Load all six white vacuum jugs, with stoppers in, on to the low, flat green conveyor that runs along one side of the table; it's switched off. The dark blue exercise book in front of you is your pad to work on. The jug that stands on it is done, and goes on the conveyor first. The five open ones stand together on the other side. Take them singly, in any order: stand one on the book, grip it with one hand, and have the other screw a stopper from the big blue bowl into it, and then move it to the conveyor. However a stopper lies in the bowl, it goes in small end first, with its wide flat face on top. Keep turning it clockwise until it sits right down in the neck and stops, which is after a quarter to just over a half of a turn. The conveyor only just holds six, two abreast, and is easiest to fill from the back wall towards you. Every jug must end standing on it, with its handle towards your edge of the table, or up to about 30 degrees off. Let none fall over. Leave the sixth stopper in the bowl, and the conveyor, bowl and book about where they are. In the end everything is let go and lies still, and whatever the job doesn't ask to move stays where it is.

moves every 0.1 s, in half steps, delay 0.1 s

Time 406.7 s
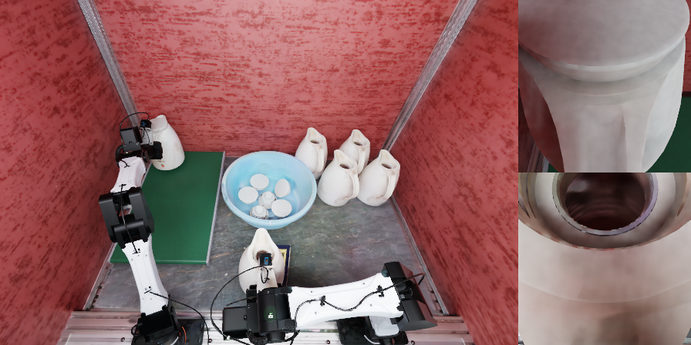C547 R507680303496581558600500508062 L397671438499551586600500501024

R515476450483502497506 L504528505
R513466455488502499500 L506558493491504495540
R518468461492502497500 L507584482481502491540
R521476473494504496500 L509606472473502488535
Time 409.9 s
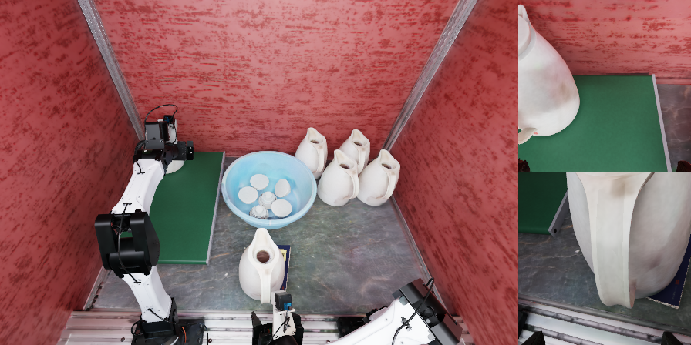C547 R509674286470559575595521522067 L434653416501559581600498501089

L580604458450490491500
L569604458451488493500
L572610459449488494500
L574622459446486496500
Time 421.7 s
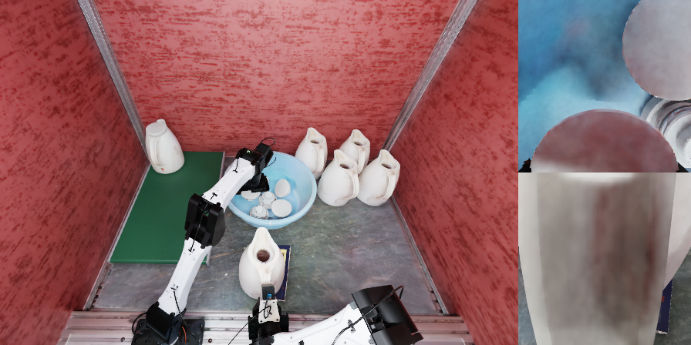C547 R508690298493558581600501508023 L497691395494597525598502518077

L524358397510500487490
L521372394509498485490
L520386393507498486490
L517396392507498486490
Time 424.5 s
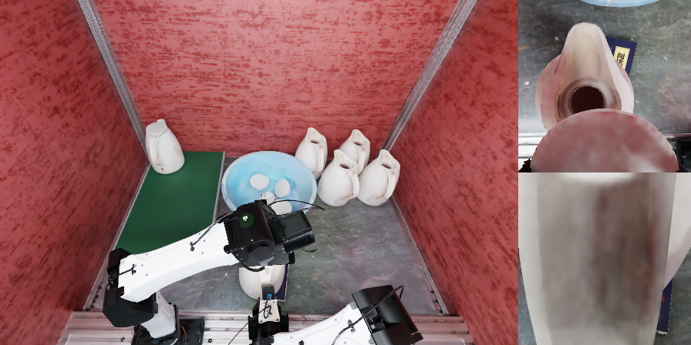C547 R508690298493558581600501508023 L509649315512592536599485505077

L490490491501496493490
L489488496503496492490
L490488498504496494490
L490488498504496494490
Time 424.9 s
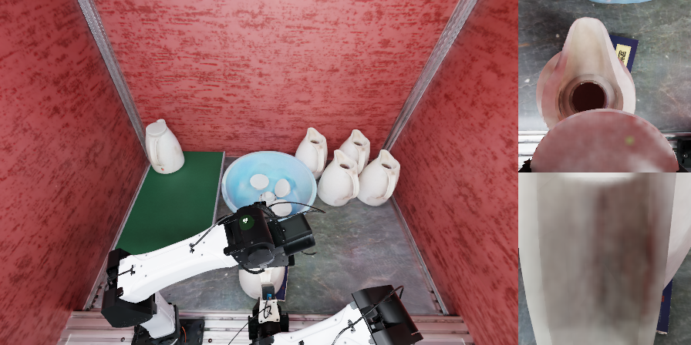C547 R508690298493558581600501508023 L509649314512592536599485505077

L492488497501496493490
L493490499502496495490
L496494500
hold
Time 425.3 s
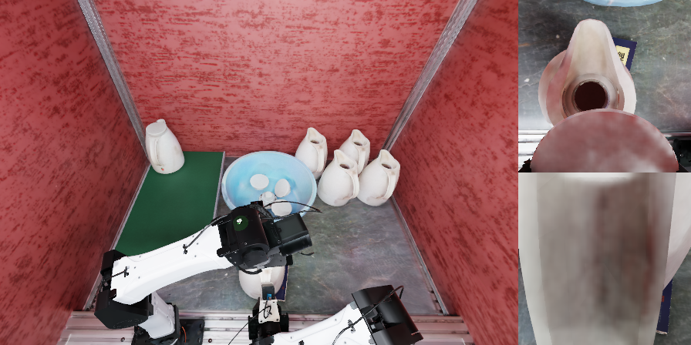C547 R508690298493558581600501508023 L507648314514592538598482507077

hold
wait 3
L501504506
L499508513499496503490
L497516528498492505490
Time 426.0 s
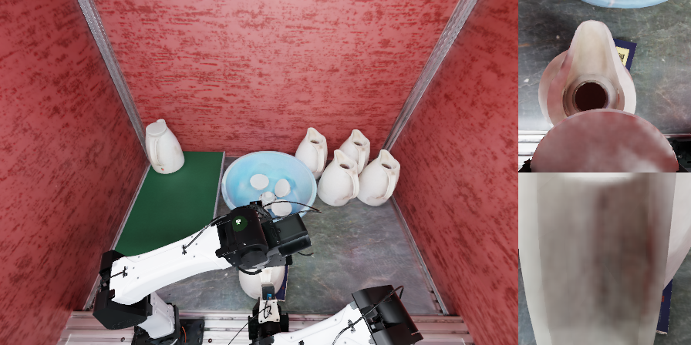C547 R508690298493558581600501508023 L508648314514591538598482507077

L496522541497486508490
L498536545495486513490
L503544540493488518490
L505546526493494518490
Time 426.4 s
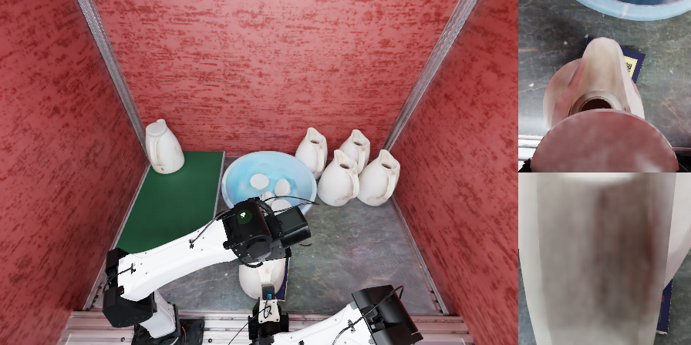C547 R508690298493558581600501508023 L507652320507593537598486515077

L503546516493498518490
L500532509495500513490
L498530505495502513490
L499530507495500513490
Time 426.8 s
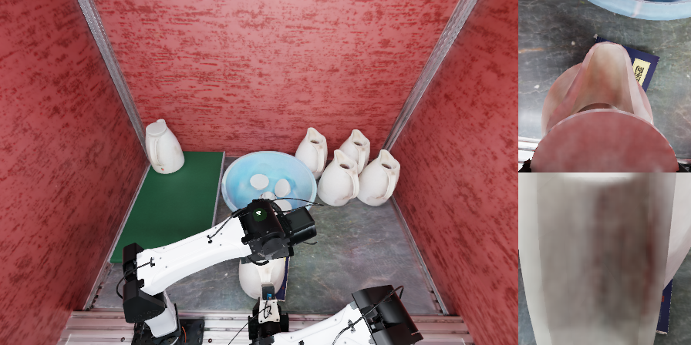C547 R508690298493558581600501508023 L507657321501594535598493516077

L499528507495500513490
L498530505495502513490
L496528506495502513490
L498526505494502511490
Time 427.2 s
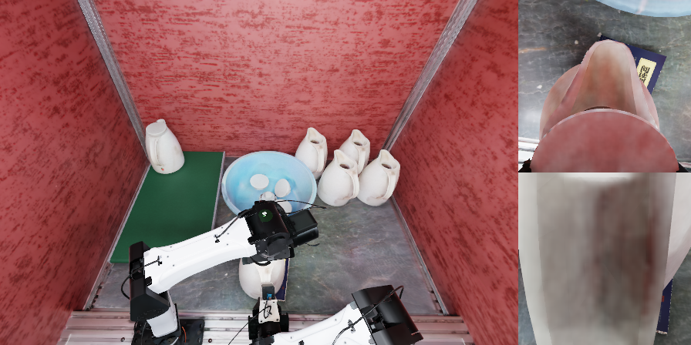C547 R508690298493558581600501508023 L507659321498594534599497516077

L500524504495502509490
L502520504494502507514
L501514502496502506514
L501512502496502506512
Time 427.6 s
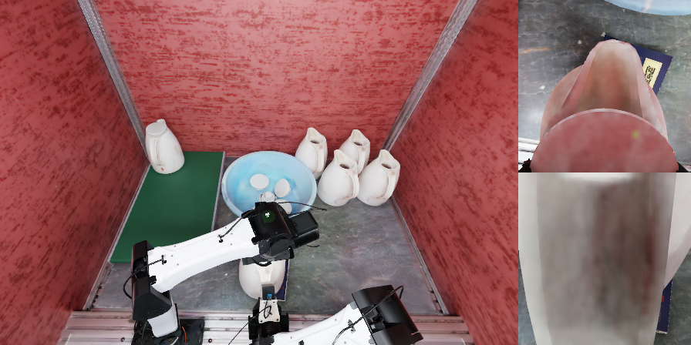C547 R508690298493558581600501508023 L508661322496594534599498516088

L499512503496502506500
L499512503496502506500
L498508501496502506500
L498504501492500501500
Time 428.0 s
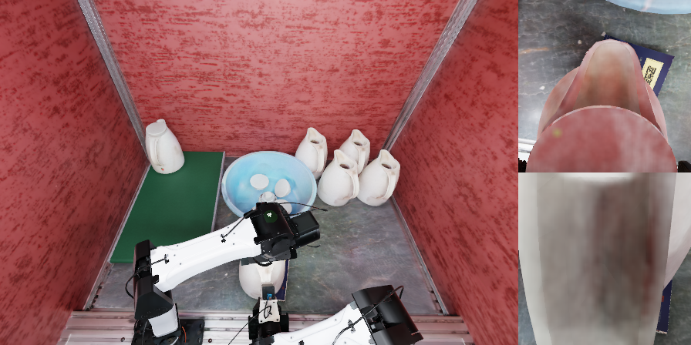C547 R508690298493558581600501508023 L508662322494594533599500516089

L497498499488500497500
L501492497476500491500
L504488494468502488500
L507486490462504484500
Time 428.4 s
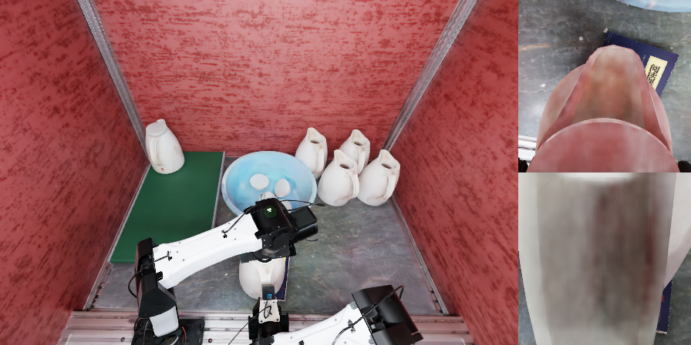C547 R508690298493558581600501508023 L508662324496596526598499517089

L506488484458506484500
L506490480463506486500
L508490479468506488500
L505492478478492490500
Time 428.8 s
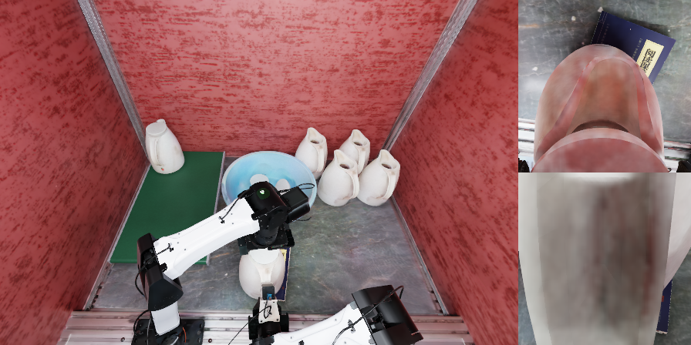C547 R508690298493558581600501508023 L508662324502599510598496518089

L505492482485478491500
L504492485488444492500
L504492489490416493500
L503492492490414493500
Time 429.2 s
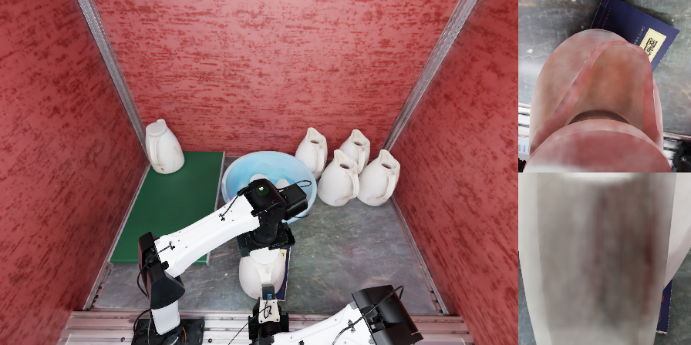C547 R508690298493558581600501508023 L508662323504600505594495534089

L502492495493422494500
L501492493494448496500
L502492495496466495500
L502492495497480497500
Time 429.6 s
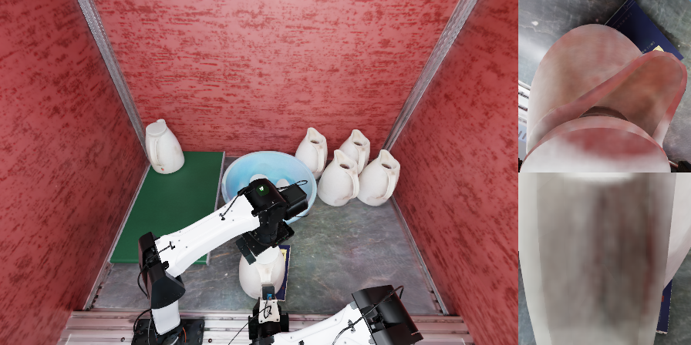C547 R508690298493558581600501508023 L508662322503600505580495559089

L502492495497488497500
L502492495497492497500
L501492493497494497500
L499494494497496499500
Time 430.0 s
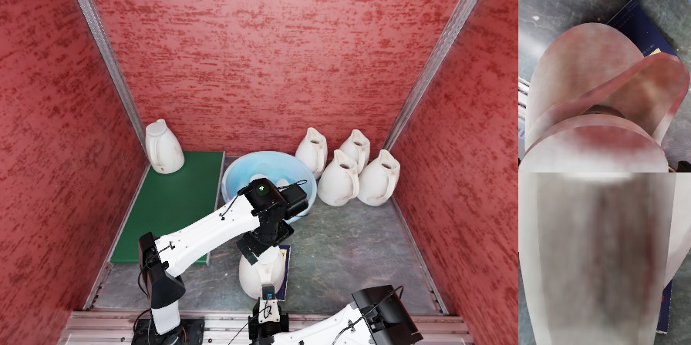C547 R508690298493558581600501508023 L508661322504600505578494562089

L498498495
L498498495
L498500496
L497500497
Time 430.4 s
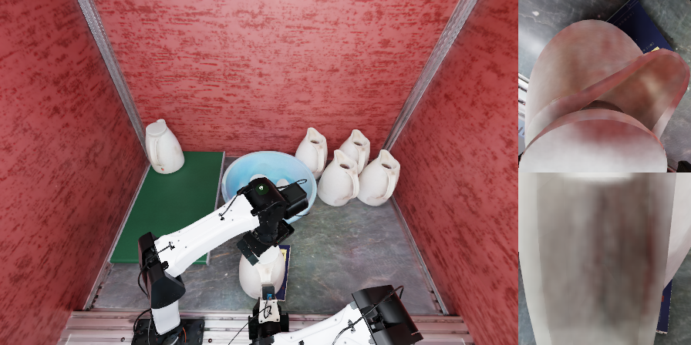C547 R508690298493558581600501508023 L509661322505600504577494564089

L497500497
L497502497
L497502497
L497500497
L497500497
L497500497
L497500497498500501469
L497500497498500501469
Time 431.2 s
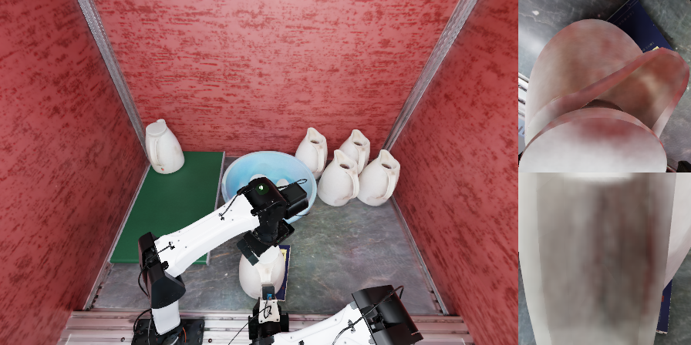C547 R508690298493558581600501508023 L508661321503600503577496564078

L501500502502500499481
L501500502502500499481
L501500502502500499481
L501506502498500501490
L498512501497500503490
L498516501
L498520501496500506490
L498526501495500509490
L496530502493500510490
L496528502493500510490
L496528502493500510490
L496528502495514509490
L496528502496530511490
L496528500496542511490
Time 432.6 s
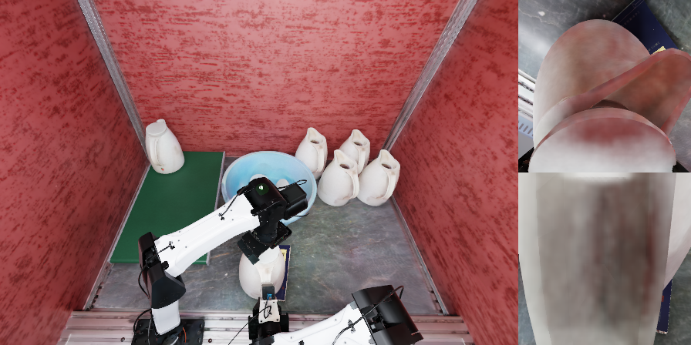C547 R508690298493558581600501508023 L508661321503600503579496561077

L496528502496550511490
L496528502496556511490
L496528502496558511490
L496528502496558511490
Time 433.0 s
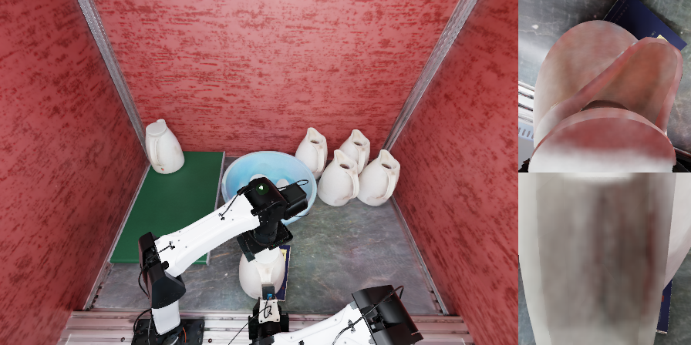C547 R508690298493558581600501508023 L508661321503600503591496541077

L496528502496558511490
L496528502496544511490
L496528502496530511490
L496528502496518511490
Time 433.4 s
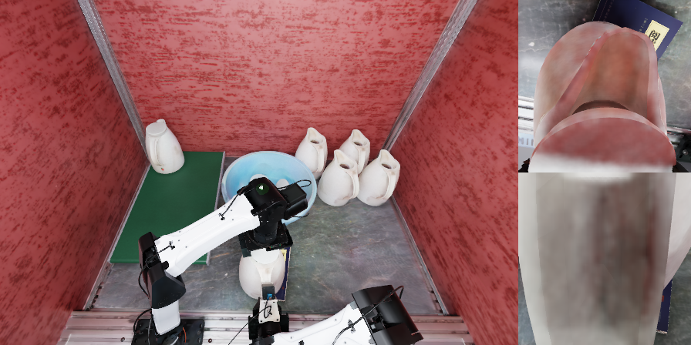C547 R508690298493558581600501508023 L508661321504600502598496522077

L496528502495512509490
L496528502495508509490
L496528502495506509490
L496528502495504509490
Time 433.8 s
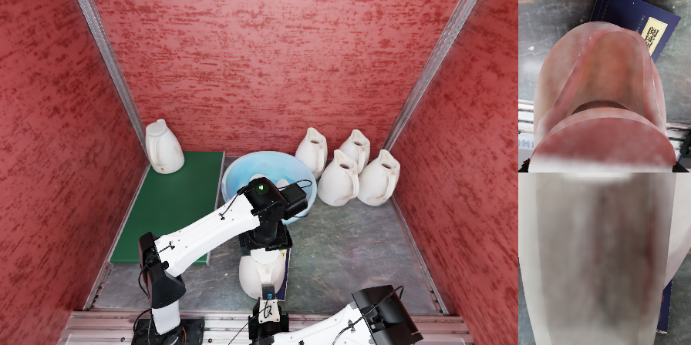C547 R508690298493558581600501508023 L508661321504600502598496518077

L496528502495504509490
L496528502495504509490
L496528502496502511490
L496528502496502511490
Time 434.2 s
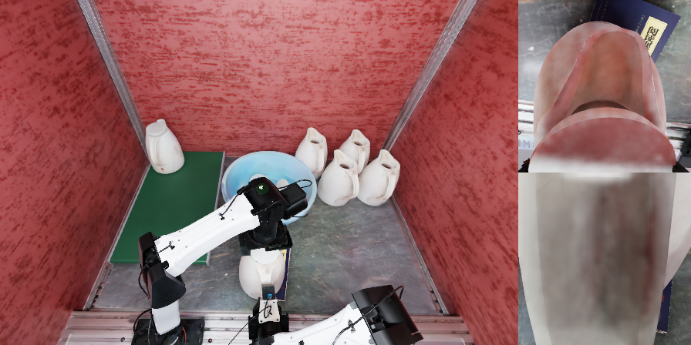C547 R508690298493558581600501508023 L508661321504600502598496518077

L496528502496502511490
L496528502496502511490
L496528502496516511490
L496528502498532510490
L496528502498544510490
L496528502498552510490
L497528503498556510490
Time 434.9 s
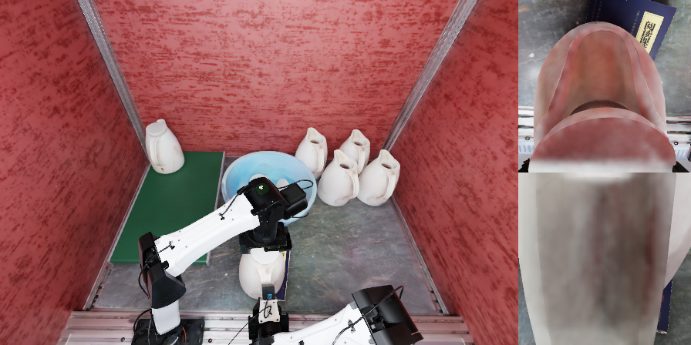C547 R508690298493558581600501508023 L508661321504600502600496503077

L497528503498558510490
L497528503498558510490
L497528503498558510490
L499528503498542510490
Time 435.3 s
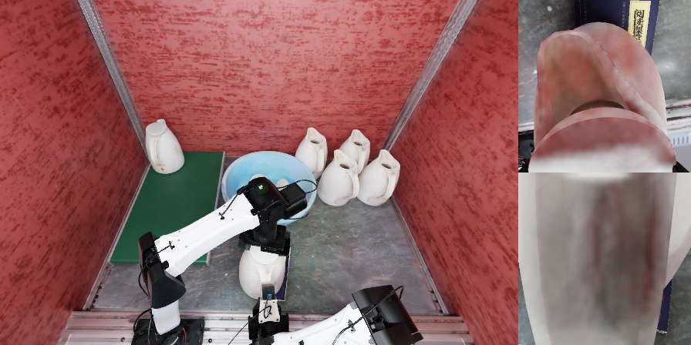C547 R508690298493558581600500508023 L508661321504600501597497476077

L500526504500526509490
L500524504499512507490
L500522504499504507490
L500522504499502507490
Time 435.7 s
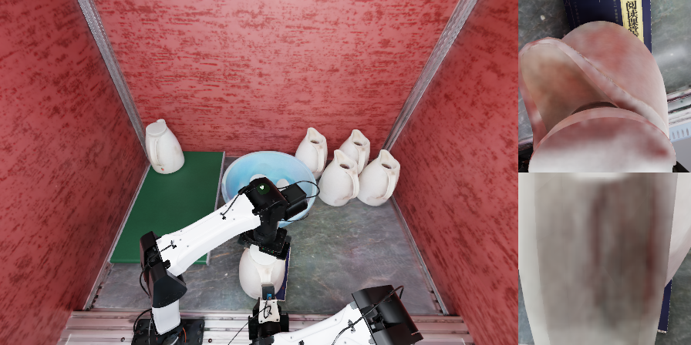C547 R508690298493558581600500508023 L508661321503600501594497466077

L500522504499502507490
L500522504499502507490
L500522504499500507490
L500522504499500507490
L500522504499500507490
L500522504499500507490
L500522504499500507490
L500522504499500507490
L500516504500500504490
L500512504502500504490
L500512504502528504490
L500512504502556504490
L500512504504578505490
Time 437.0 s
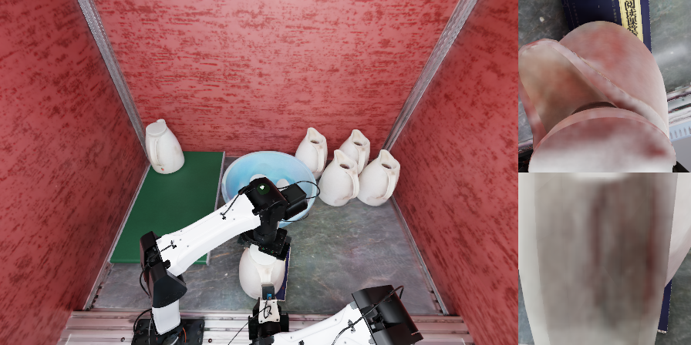C547 R508690298493558581600500508023 L508661321503600501590498457077

L500512504504588505490
L501512506504594505490
L501512506504598505490
L500512504504602505490
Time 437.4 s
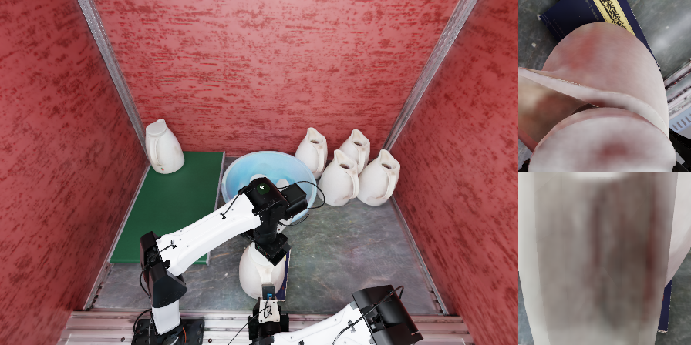C547 R508690298493558581600501507023 L508662321504600500566497425077

L497510508507604506490
L497508508506604504490
L497506508508602503490
L497506508506576504490
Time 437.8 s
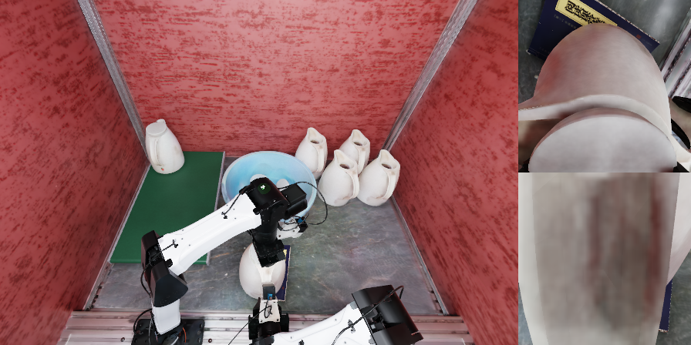C547 R508690298493558581600502507023 L508662321503600499524498403077

L499506507505548502490
L499504507505526502490
L501504506505516502490
L501504506505514502490
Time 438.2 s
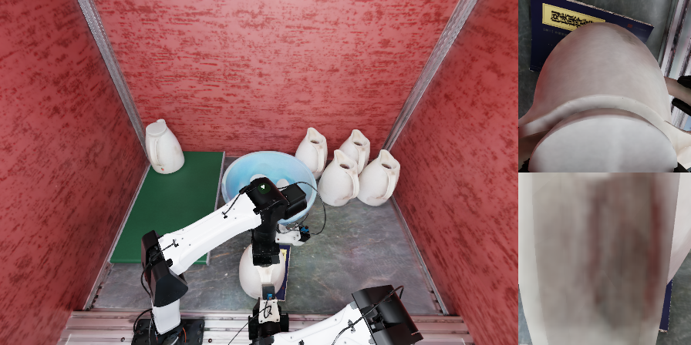C547 R508690298493558581600501507023 L508662321503600498509498400077

L501504506505512502490
L501504506505510502490
L502504505504506500490
L502502505
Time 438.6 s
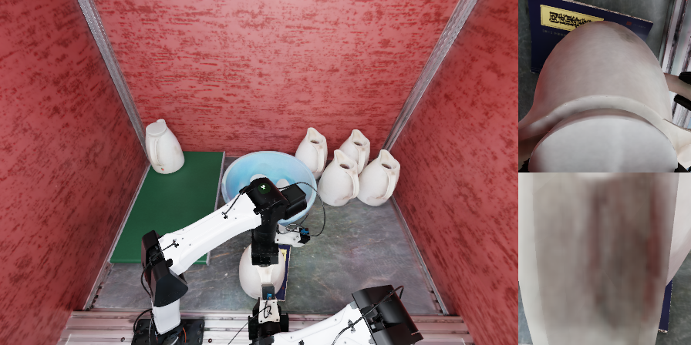C547 R508690298493558581600501508023 L508663321502600499504498400077

L502502505
L502502505
L502502505
L502502505
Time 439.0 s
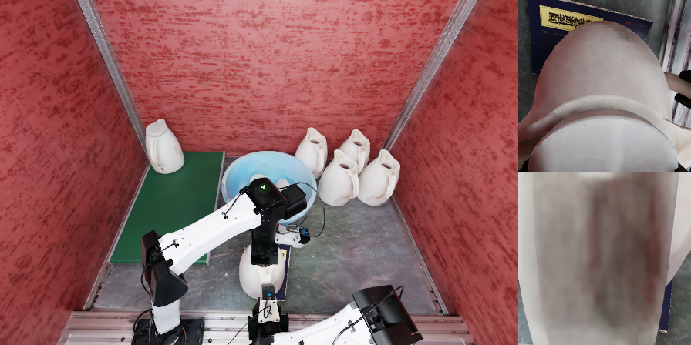C547 R508690298493558581600501508023 L508663321502600499503499400077

L502502505504522500490
L502502505504544500490
L504502505504562500490
L504502505504570500490
L503502503504550498490
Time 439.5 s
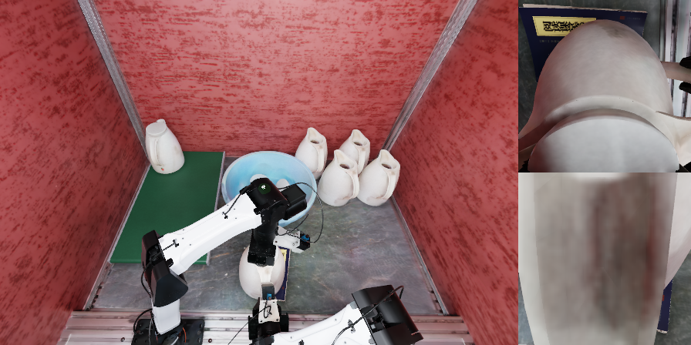C547 R508690298493558581600500508023 L508663321501600499479499402077

L505500502504530498490
L505500502502512499490
L505500502
L505500502
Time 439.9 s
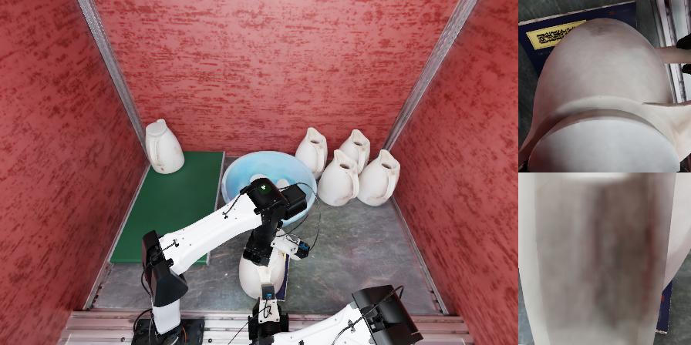C547 R508690298493558581600500508023 L508663321501600500465500406077

L505500502
L505500502
L505500502
L505500502
L505500502
L505500502
L505500502
L505500502
L505500502501520497490
L504500500501542497490
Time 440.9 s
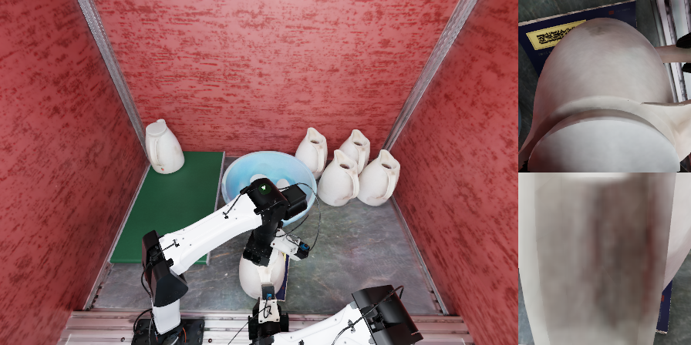C547 R508690298493558581600500508023 L508663321501600500464500407076

L505500502501560497490
L504500500501570497490
L506500499501552497490
L504500500501538497490
